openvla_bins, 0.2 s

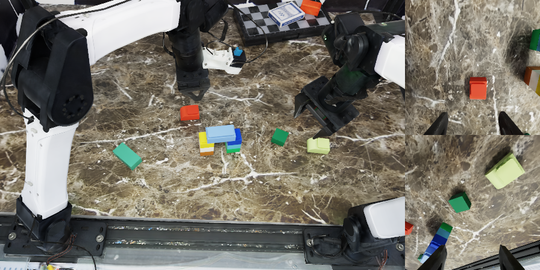R 223 -24 679, -23 47 86, 58 77 -26, 56. L -16 -114 750, 11 47 88, 10 87 -48, 55. Camera 689, 0 -52 -86

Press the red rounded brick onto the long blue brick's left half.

147 131 135 115 179 182 155 129 136 141 127 127 130 155
